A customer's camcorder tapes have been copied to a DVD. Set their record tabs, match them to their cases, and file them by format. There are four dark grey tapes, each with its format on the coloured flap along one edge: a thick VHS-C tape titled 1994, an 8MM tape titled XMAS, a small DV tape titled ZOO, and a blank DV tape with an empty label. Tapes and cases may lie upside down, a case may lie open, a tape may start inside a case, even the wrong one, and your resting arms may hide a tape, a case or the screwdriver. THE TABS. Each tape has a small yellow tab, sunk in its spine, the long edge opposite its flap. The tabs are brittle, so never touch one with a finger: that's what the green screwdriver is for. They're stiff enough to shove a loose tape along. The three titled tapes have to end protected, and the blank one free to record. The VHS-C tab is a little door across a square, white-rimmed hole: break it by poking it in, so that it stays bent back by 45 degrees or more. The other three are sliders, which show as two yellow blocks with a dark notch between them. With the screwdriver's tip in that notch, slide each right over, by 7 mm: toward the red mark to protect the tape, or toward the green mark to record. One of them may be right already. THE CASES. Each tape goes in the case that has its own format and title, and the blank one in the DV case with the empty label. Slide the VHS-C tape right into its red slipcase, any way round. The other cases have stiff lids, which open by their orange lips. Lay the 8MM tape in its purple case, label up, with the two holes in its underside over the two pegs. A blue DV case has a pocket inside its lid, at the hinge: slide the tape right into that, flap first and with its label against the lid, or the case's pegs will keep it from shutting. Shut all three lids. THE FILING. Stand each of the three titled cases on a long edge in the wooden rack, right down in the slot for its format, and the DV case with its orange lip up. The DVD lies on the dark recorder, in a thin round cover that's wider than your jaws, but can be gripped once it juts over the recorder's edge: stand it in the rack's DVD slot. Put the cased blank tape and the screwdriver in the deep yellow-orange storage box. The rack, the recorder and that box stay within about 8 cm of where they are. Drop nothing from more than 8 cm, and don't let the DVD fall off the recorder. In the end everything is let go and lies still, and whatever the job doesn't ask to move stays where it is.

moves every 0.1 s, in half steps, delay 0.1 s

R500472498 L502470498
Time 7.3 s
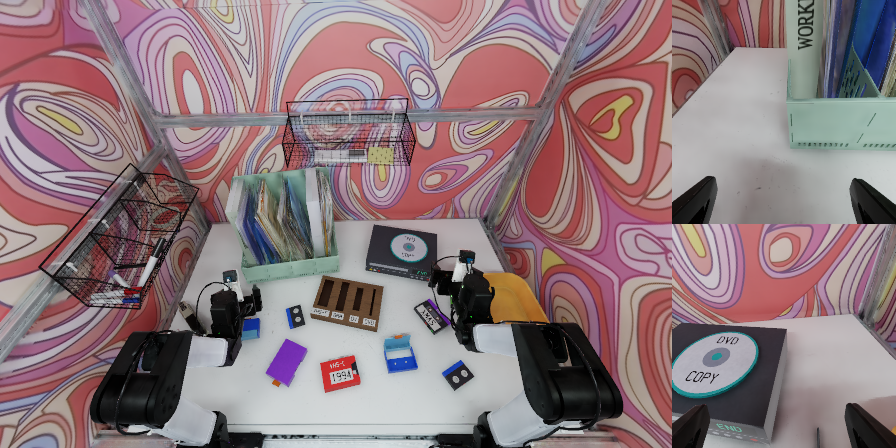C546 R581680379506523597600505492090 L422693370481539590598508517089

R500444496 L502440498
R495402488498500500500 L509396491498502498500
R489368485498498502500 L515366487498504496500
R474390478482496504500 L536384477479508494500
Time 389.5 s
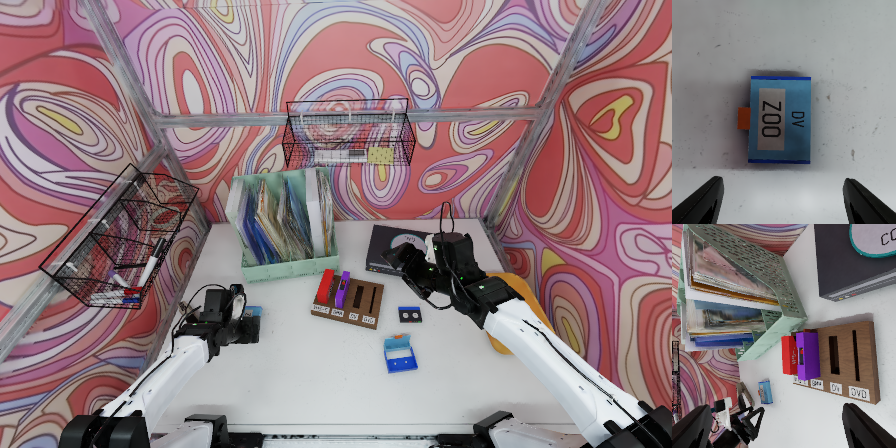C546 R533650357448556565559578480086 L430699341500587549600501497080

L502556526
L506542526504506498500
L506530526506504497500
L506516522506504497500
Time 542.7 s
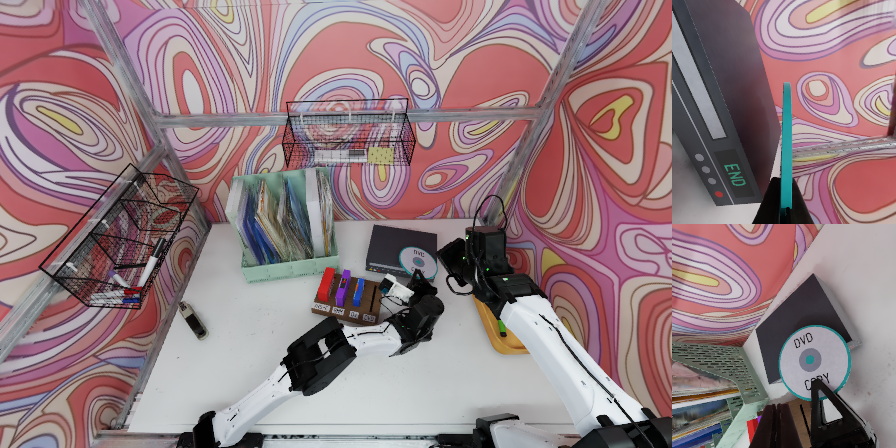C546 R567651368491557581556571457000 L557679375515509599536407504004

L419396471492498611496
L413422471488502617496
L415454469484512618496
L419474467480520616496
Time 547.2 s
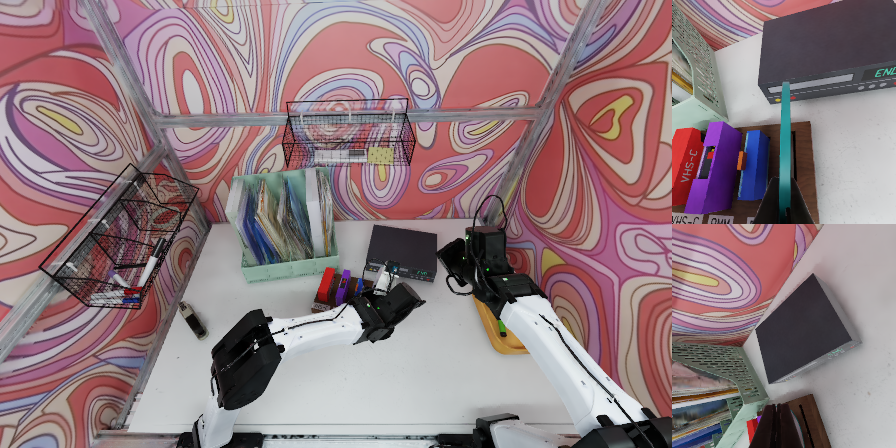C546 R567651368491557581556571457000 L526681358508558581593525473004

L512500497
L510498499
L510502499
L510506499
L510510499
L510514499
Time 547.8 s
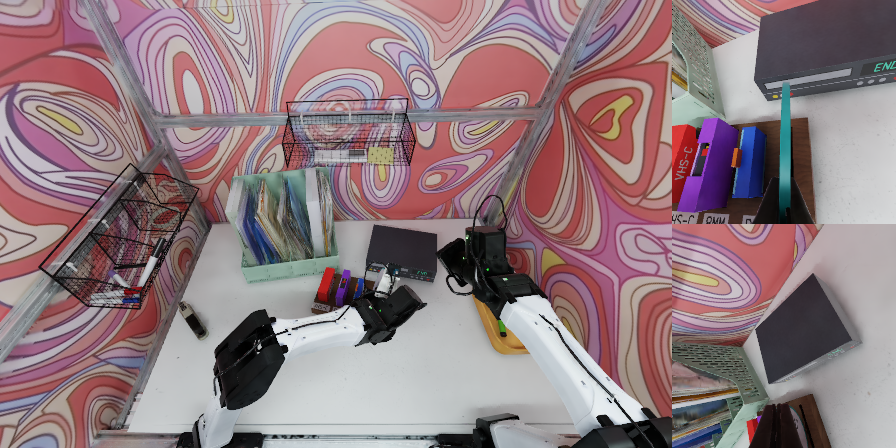C546 R567651368491557581556571457000 L527682357508558581593525473004

L508518499
L506516497
L506514497
L506512497
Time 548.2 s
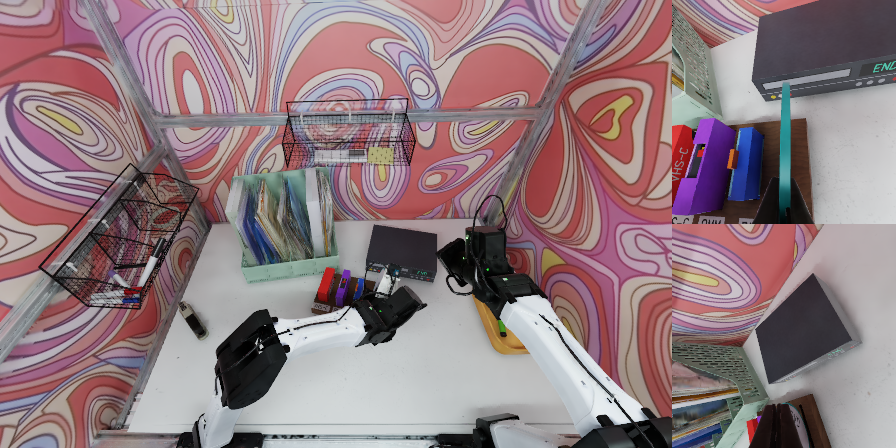C546 R567651368491557581556571457000 L527683357508558581593524473004

L506510497
L506510497
L506510495
L504510496
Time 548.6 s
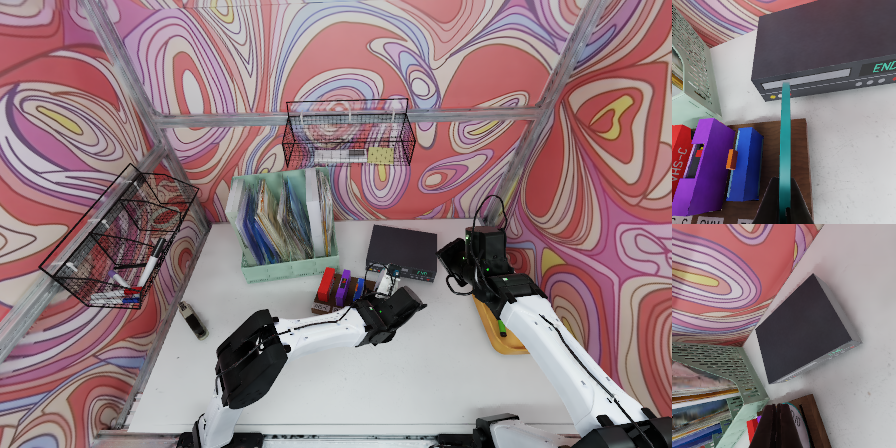C546 R567651368491557581556571457000 L528684358508558581593524474004

L502506496
hold
hold
hold
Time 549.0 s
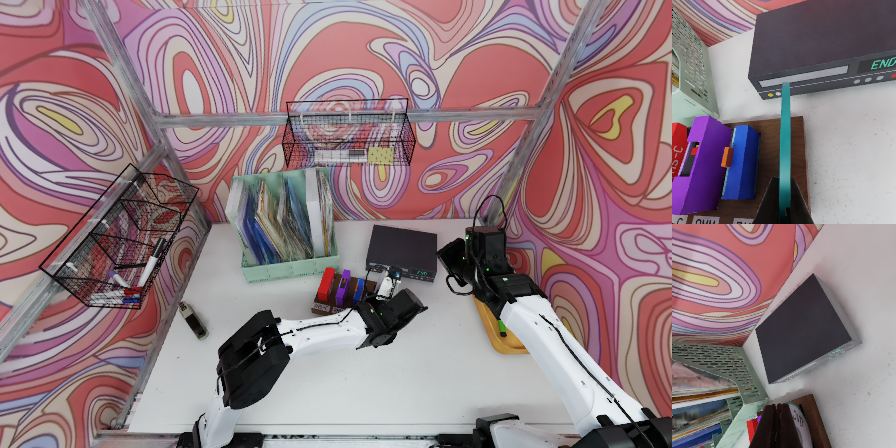C546 R567651368491557581556571457000 L528685357508557582593524474004

hold
L494502503497500492496
L488502505495500486496
L486502505494500480496
L489492507492502477496
L485492509490502475496
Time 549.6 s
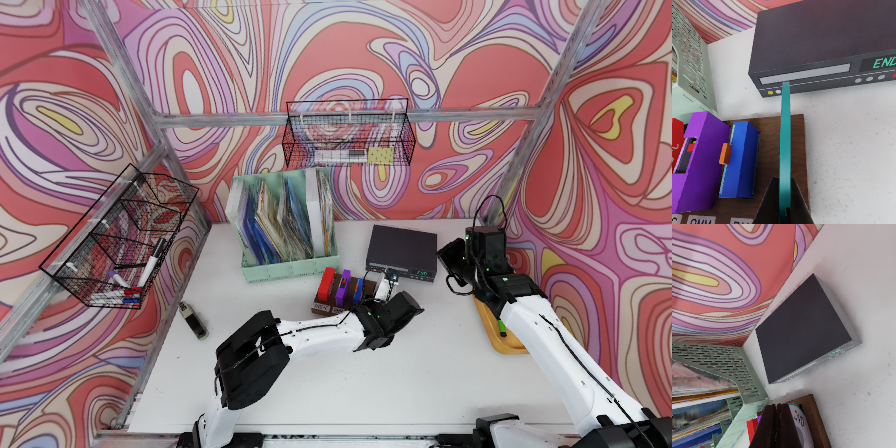C546 R567651368491557581556571457000 L527686357510557582594521474004

L485492509488502473496
L483490508487502471496
L485488507490502473496
L490482505492502481496
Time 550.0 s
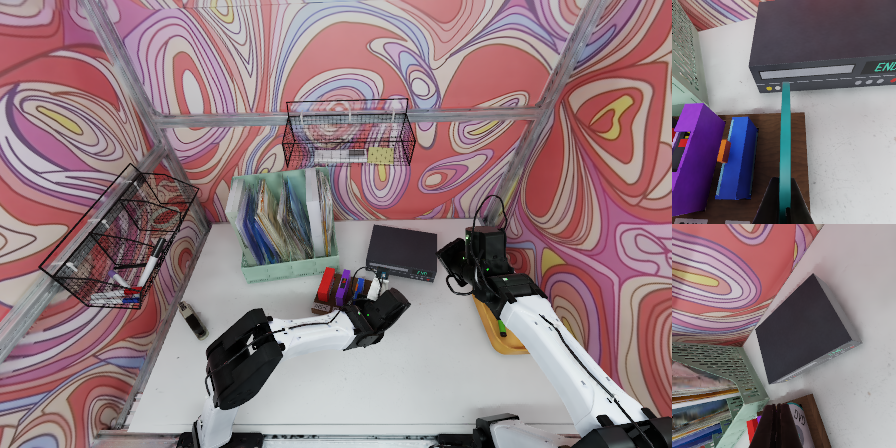C546 R567651368491557581556571457000 L524688358517559579596507474004

L494480503495504486496
L496484500497504492496
L496490498497504492496
L496490498497504494496
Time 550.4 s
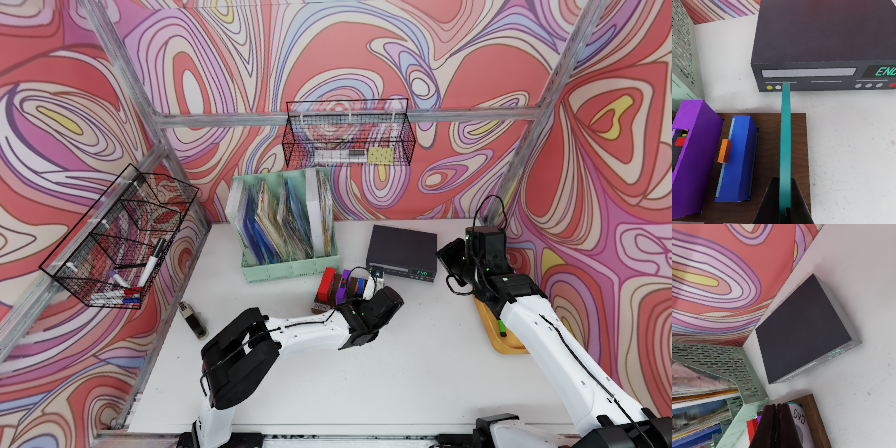C546 R567651368491557581556571457000 L524688358518559579597504474004

L496496500495504494496
L496502500496504496496
L496502498496504496496
L496508498496504496496
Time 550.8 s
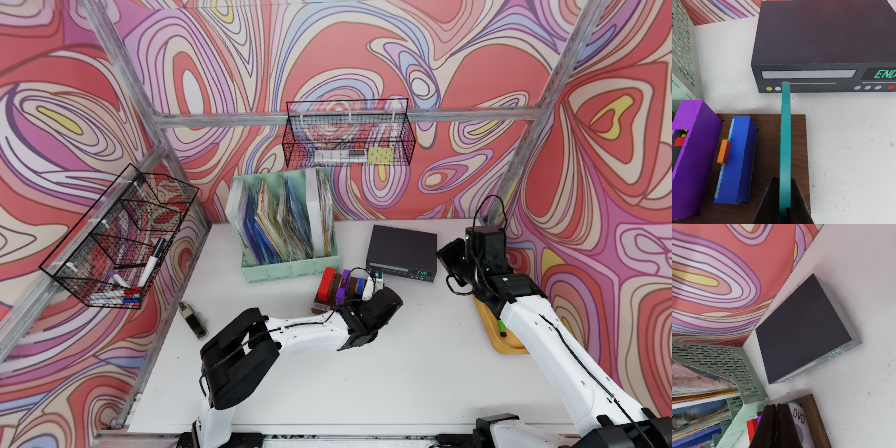C546 R567651368491557581556571457000 L524688359519558579597503475004

L494514499494504499496
L496514496494504499496
L496514496492504501496
L496514496492506501496
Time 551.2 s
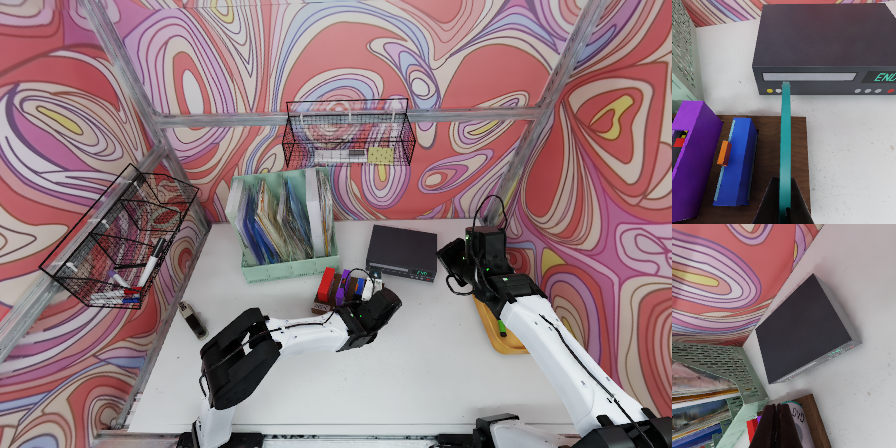C546 R567651368491557581556571457000 L524689359519556580597502475004

L496514496492506501496
L496514496492506501496
L495514494490506501496
L495512494492504503496
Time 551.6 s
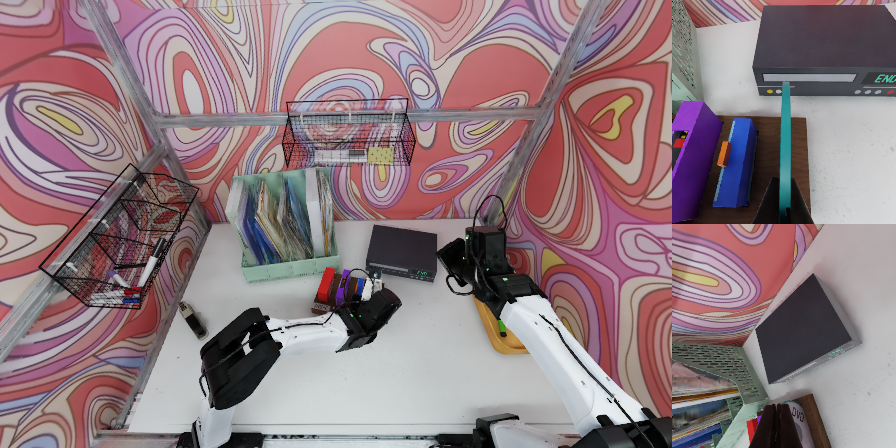C546 R567651368491557581556571457000 L524689359520556581597501475004

L495512494492504503496
L495514492492504505496
L495512492494504505496
L495512490494502505496
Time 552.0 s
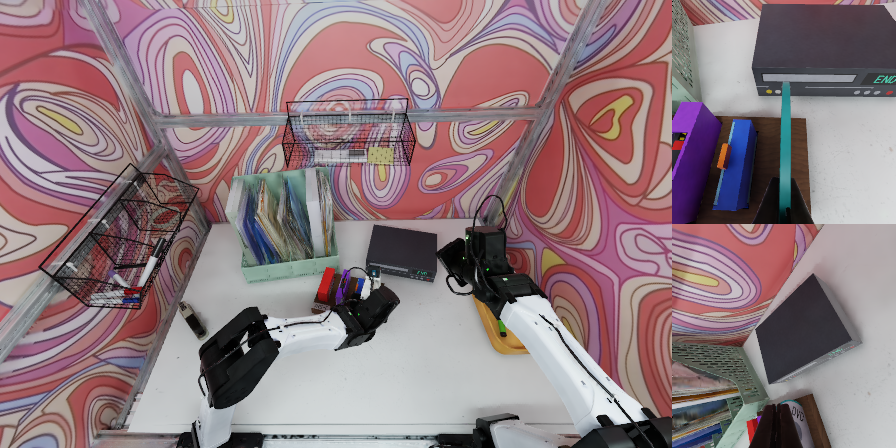C546 R567651368491557581556571457000 L523688360521557579597500474004

L497512490497502506496
L497512490497502506496
L497510492496502504496
L497510492496502504526
L497510492496502504526
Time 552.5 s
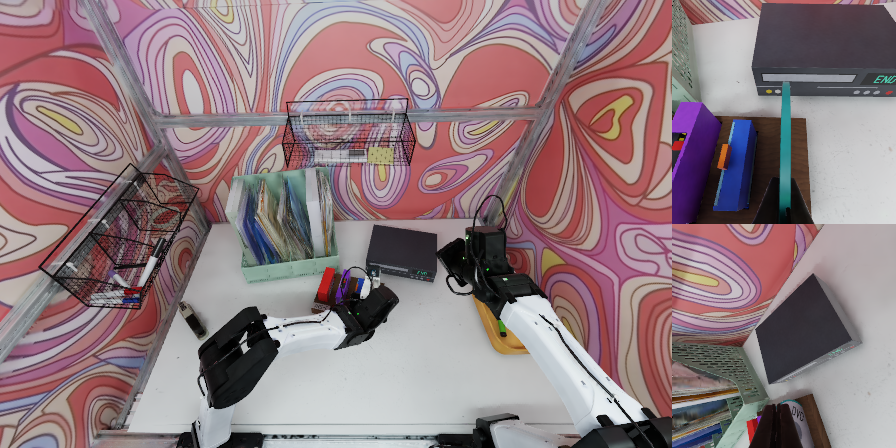C546 R567651368491557581556571457000 L523689359521558579596500474008

L498504496500500502518
L511472515509496491500
L518464521513496489500
L518464521513496489500
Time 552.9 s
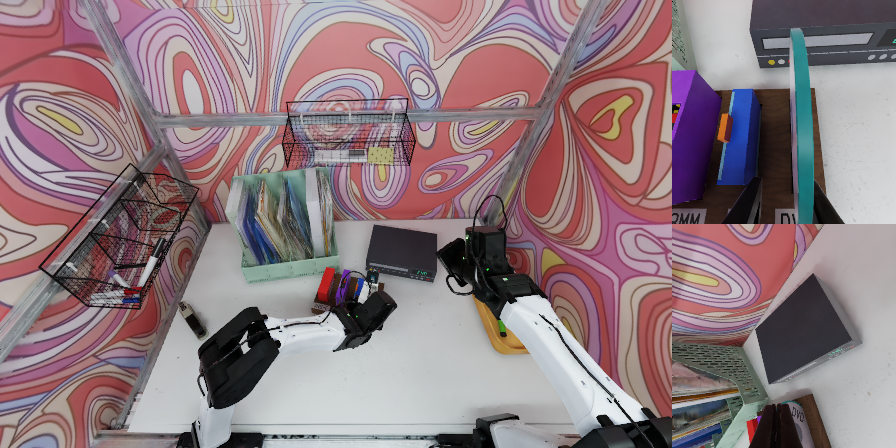C546 R567651368491557581556571457000 L520695356519565574596505471029

L516466521513496489500
L514470517511496491500
L508468503507498493500
L505466490
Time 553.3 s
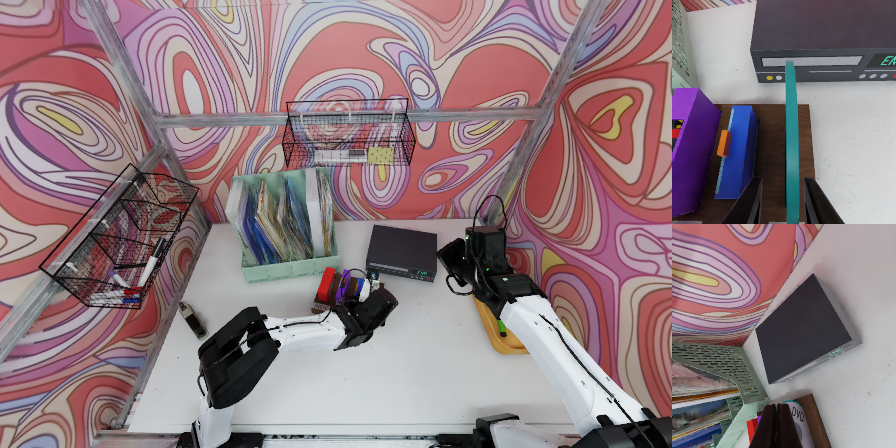C546 R567651368491557581556571457000 L522691358521560577596502473029

L498454476
L495436466
L489418465
L487410467
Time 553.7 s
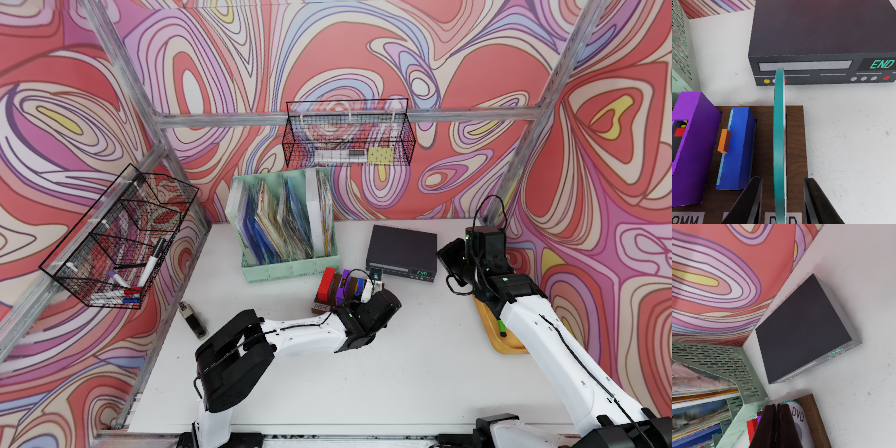C546 R567651368491557581556571457000 L523687356521560577596502472029

L486420473
L484438475
L482464479496498504500
L482482483494498505500
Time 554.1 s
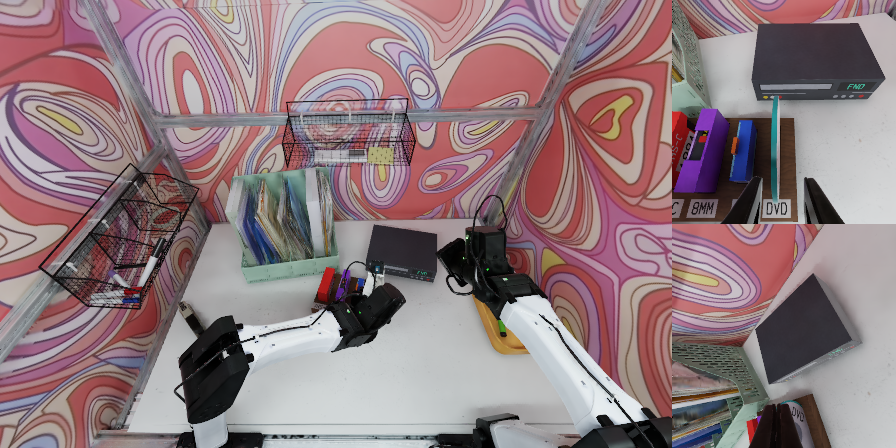C546 R567651368491557581556571457000 L524674352522558579596500472029

L483492487
L487490491
L489486493
L491484493
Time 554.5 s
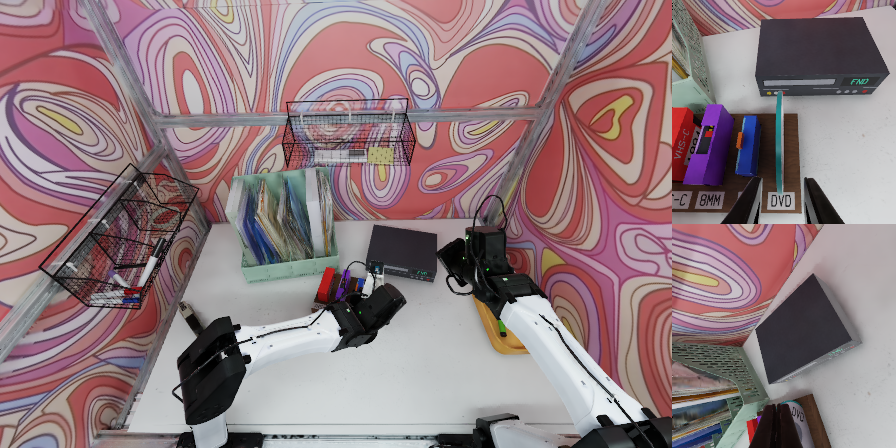C546 R567651368491557581556571457000 L523675352521559578596502473029

L494484495
L496486496
L500494498
hold
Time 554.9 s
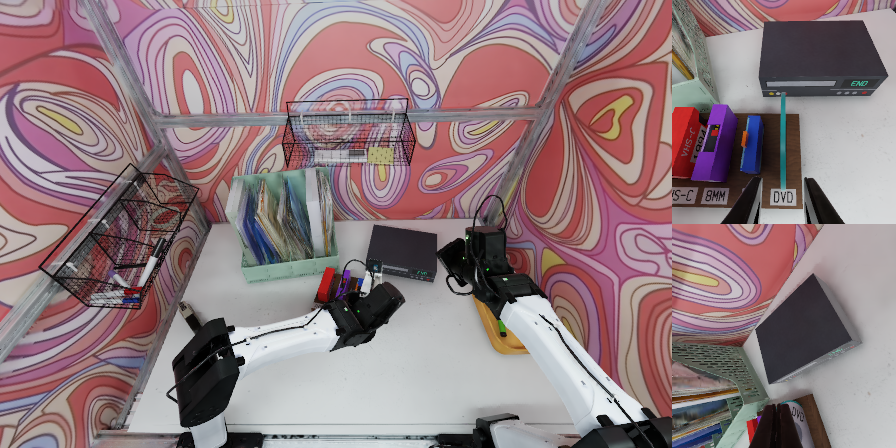C546 R567651368491557581556571457000 L522673351521559578596501473029

L502506498
L502504500
L502504500
L502504500
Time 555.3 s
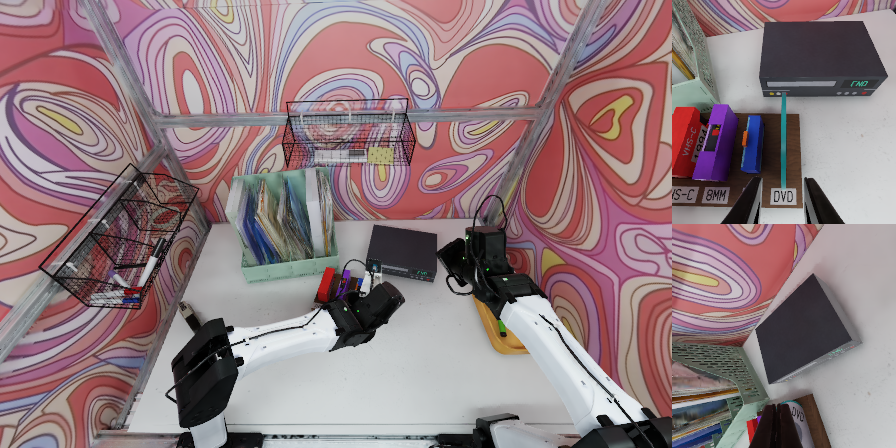C546 R567651368491557581556571457000 L521673351521559578596501473029

L502504500
L502504500
L502504500
L502504500
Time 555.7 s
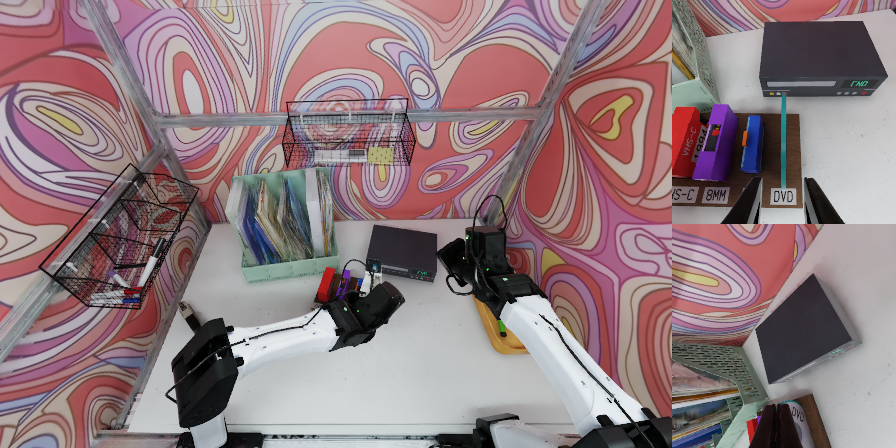C546 R567651368491557581556571457000 L521673351521559578596501473029

hold
L502504500
hold
hold
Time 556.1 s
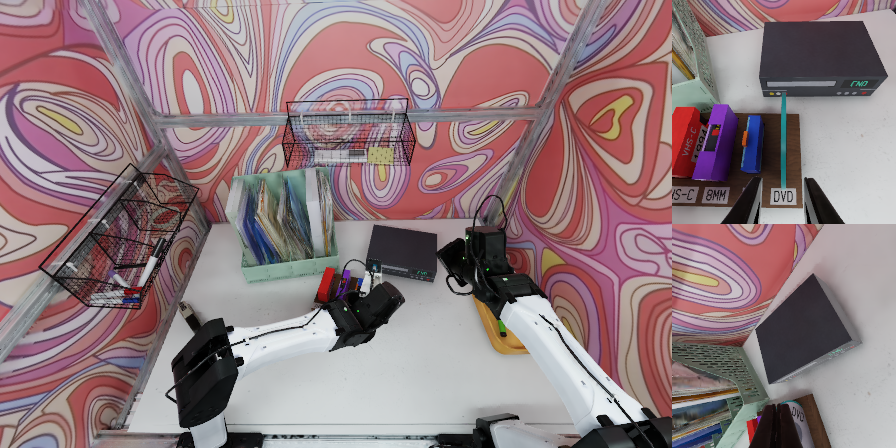C546 R567651368491557581556571457000 L522673351521560578596501473029

hold
hold
hold
hold
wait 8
done
